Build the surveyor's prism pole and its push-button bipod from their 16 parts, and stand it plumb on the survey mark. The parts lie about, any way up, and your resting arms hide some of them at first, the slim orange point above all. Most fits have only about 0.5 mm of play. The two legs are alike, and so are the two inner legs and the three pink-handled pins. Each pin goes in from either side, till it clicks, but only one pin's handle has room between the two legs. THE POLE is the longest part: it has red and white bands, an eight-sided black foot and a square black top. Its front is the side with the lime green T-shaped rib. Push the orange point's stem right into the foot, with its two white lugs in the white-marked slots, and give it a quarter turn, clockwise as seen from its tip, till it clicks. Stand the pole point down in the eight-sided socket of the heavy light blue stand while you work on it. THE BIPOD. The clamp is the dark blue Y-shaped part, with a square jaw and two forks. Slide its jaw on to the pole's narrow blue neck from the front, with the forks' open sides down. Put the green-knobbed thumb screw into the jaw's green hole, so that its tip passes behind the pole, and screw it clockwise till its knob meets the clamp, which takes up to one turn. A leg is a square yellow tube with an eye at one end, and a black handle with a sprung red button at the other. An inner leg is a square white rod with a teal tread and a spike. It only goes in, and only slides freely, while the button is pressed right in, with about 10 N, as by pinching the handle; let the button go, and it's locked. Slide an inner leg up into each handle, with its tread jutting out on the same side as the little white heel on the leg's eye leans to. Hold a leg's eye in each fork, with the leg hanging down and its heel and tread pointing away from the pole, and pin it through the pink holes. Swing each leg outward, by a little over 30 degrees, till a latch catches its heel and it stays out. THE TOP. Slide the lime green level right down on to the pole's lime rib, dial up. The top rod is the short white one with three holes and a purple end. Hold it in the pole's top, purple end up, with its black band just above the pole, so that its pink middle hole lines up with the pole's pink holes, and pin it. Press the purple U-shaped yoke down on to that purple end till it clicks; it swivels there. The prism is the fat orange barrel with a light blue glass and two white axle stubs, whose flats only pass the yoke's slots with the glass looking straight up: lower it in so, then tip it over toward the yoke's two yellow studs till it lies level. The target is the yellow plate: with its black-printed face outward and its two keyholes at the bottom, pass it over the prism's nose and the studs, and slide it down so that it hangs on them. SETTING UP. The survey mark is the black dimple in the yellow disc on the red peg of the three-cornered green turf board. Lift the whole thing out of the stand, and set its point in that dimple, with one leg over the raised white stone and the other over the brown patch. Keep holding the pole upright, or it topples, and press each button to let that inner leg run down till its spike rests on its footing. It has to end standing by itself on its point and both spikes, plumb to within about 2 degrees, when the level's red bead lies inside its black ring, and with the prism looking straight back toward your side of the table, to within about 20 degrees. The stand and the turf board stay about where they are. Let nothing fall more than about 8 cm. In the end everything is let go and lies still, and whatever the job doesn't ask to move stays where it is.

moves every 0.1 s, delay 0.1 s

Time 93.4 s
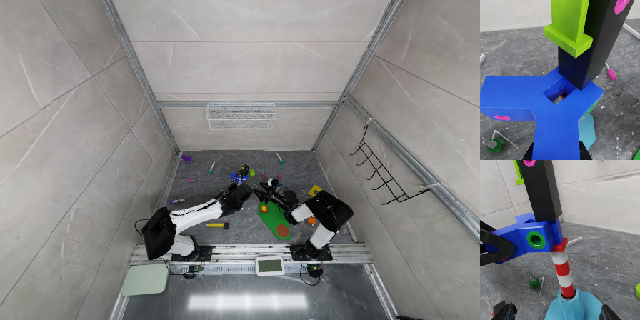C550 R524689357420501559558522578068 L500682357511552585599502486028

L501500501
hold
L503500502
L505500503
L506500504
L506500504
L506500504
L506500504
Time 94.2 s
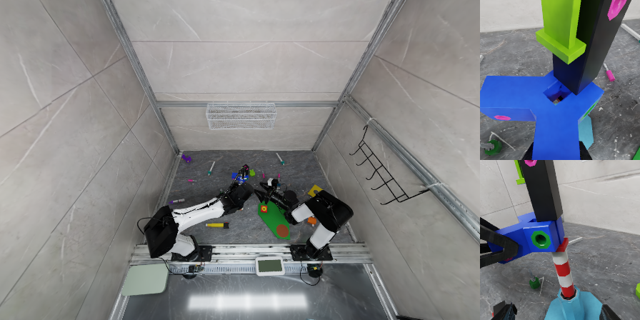C550 R524689357420501559558522578068 L502682358511552585599502486028

L506500505
L506500505500500500490
L506500505
L506500504
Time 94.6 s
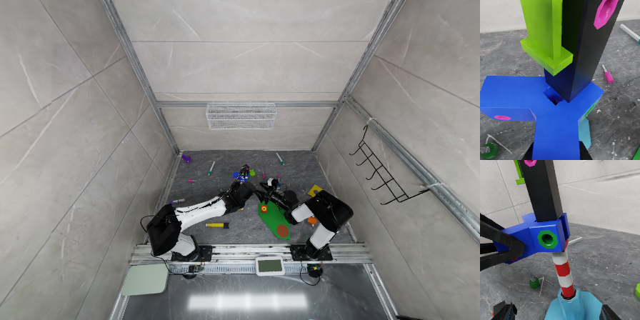C550 R524689357420501559558522578068 L504682359511552585599502486028

L506499503
L506499503
L506498503501501499490
L505498503
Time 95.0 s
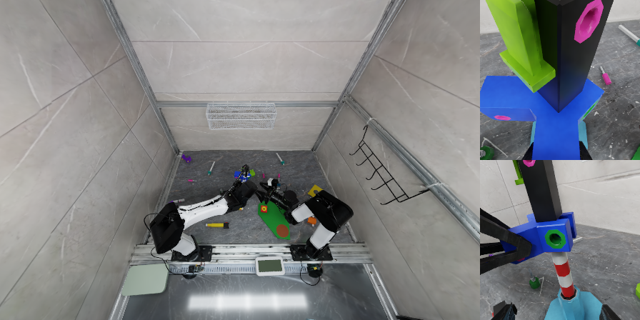C550 R524689357420501559558522578068 L506682361511552585599502486028

L504498502
L505497502501501498490
L504497502
L504497502
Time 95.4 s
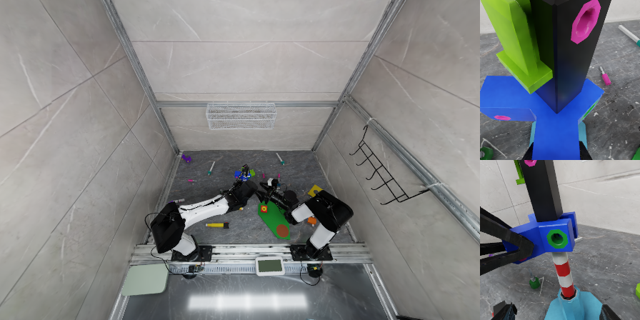C550 R524689357420501559558522578068 L506682361510552585599502486028

L504497502
L505497501
L505497501
L504497501
L504497501
L504497501
L500500500500500500490
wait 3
L499500499
L497500498
L497500498500500500528
L497501498500500500528
L497501498500500500524
L493503497
L491505497499499504500
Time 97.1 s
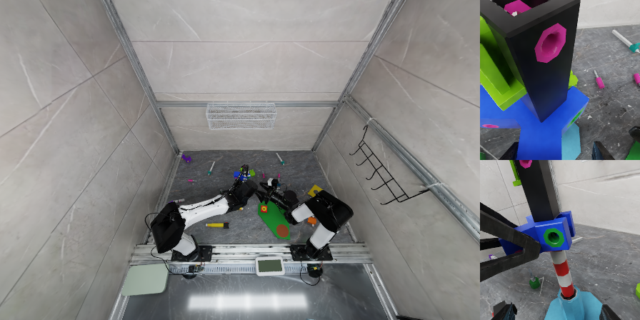C550 R524689357420501559558522578068 L508681361514551585599499485054

L490506497499498505500
L490506497499498505500
L490505495498498504500
L490504494499498504500
L491500490499499503500
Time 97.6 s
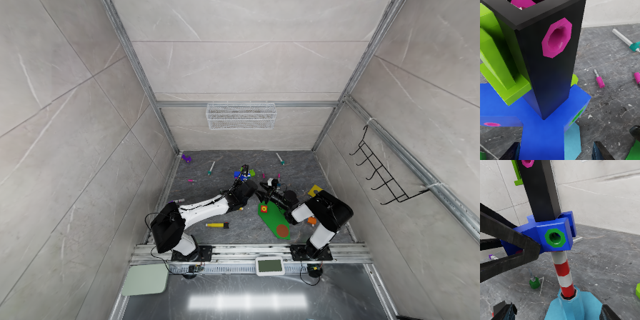C550 R524689357420501559558522578068 L507681361513552585599500485054

L492496486
L492492480
L492491475
L482497471496497504500
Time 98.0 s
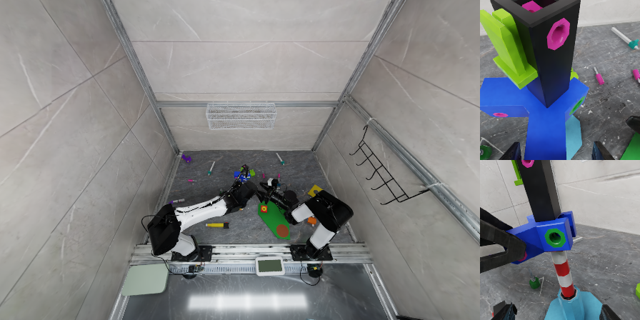C550 R524689357420501559558522578068 L507678357514551585599500483054

L473503469493495506500
L461515475488495509473
L454524481485495510473
L457527487485496510485
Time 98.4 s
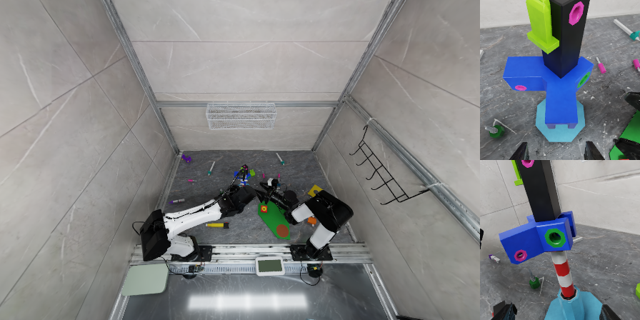C550 R524689357420501559558522578068 L500677349511557581599503485028

L459533496483499508500
L463535502483503506500
L465536506483506504500
L470535508484509502500
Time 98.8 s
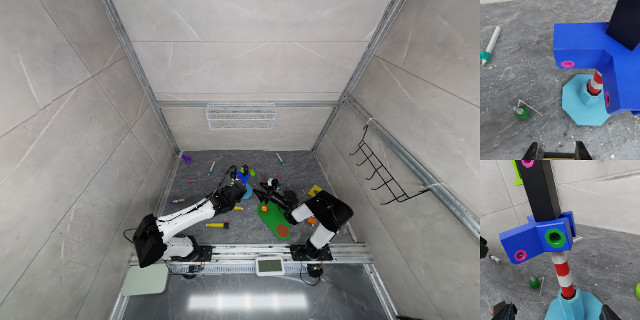C550 R524689357420501559558522578068 L488684351504567574599506489028

L475532510485511500500
L479530513487512498500
L491520508492511497500
L496519508492510498500
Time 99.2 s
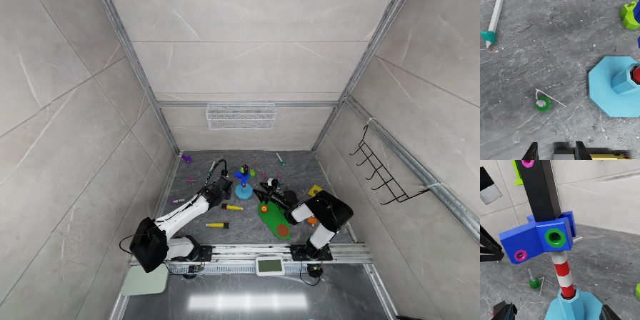C550 R524689357420501559558522578068 L474694356506578563599505485028

L498520509492508499500
L494522510491506499500
L492519511492504499500
L496513509494504498500
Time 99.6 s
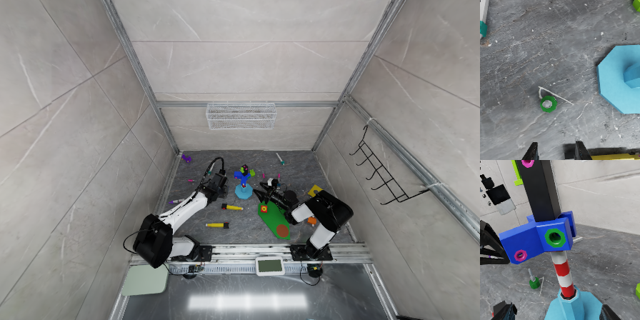C550 R524689357420501559558522578068 L471700358508583555598504480028

L500508508496504498500
L502505508497504498500
L502503509498503498500
L500503510497502498500
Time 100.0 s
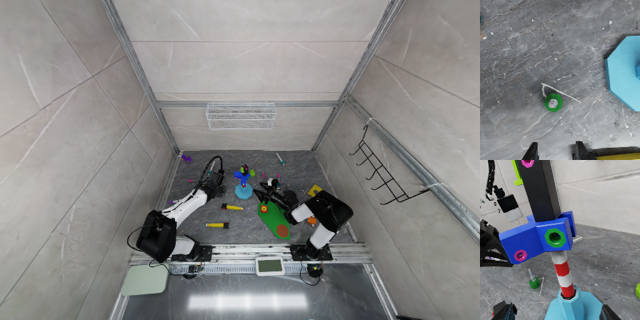C550 R524689357420501559558522578068 L470703359510585551597503477028

L499504509497501498500
L499504509497501498500
L500504506497501498500
L502503504
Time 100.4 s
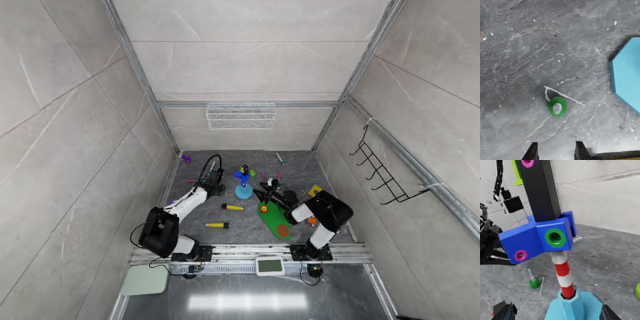C550 R524689357420501559558522578068 L468704361510586550597502477028

L503501503
L503500503
L503500503
L502501502
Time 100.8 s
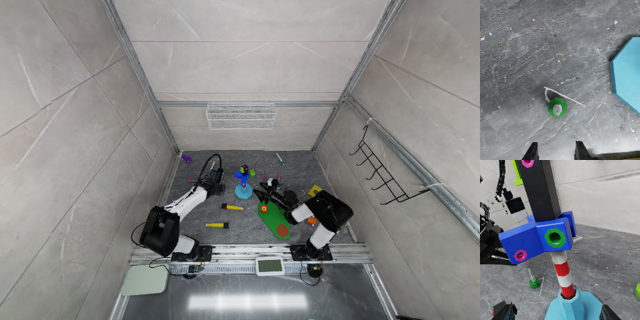C550 R524689357420501559558522578068 L468704362511586549597501477028

L501502501
hold
hold
hold
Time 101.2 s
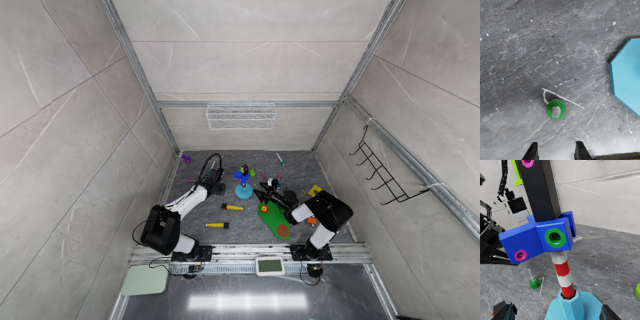C550 R524689357420501559558522578068 L469704362512587548597500476028

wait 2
L500507502
L500514505
L501521508
L501523509
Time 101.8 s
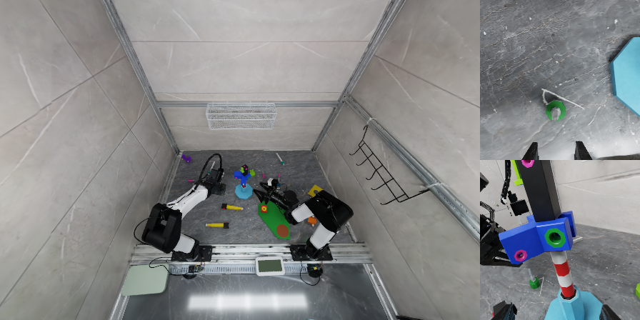C550 R524689357420501559558522578068 L469707364512588547597500476028

L501523507
L501519504
L501516503
L501513503
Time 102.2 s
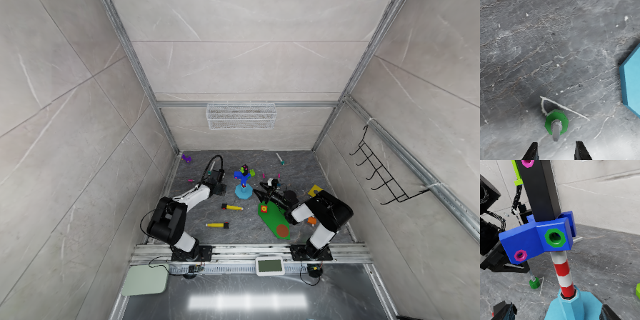C550 R524689357420501559558522578068 L469712365511588547597500476028

L500513502501501500500
L500514501
L500515500
L500515500
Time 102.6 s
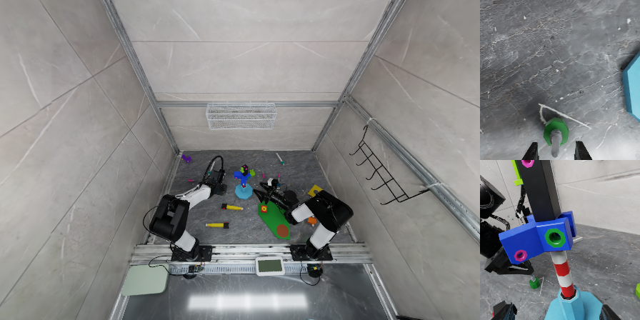C550 R524689357420501559558522578068 L470715367512587548597500476028

L499514499
L499510498
L499507497
L499506497
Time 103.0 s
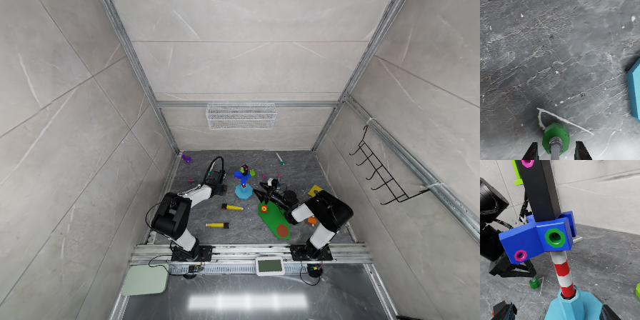C550 R524689357420501559558522578068 L470717368512587548597500476028

L499507496
L499507496
L499506496
L500503498
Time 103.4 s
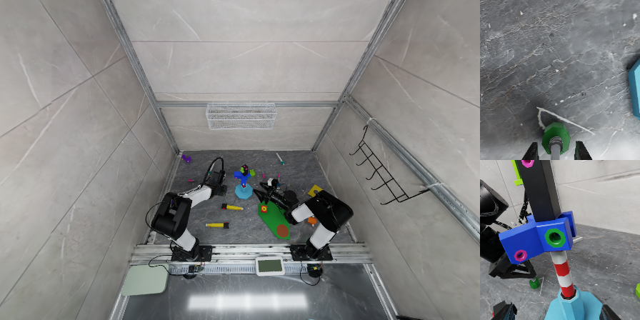C550 R524689357420501559558522578068 L470718367512587548597500476028

hold
hold
hold
hold
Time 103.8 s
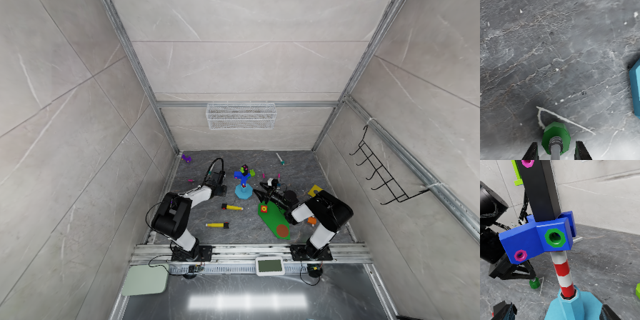C550 R524689357420501559558522578068 L470718367512587548597500476028

hold
L500501499500500500473
L499501499500500500473
L499500500500500500490
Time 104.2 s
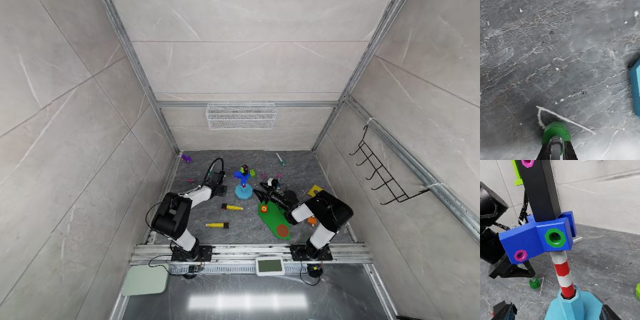C550 R524689357420501559558522578068 L470718367512587548597500476005

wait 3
R500497500502500499500 L500494500
R499494500504499498500 L500489500
R498487500510498496500 L501477500
R497480500516498495500 L501464500499499499496
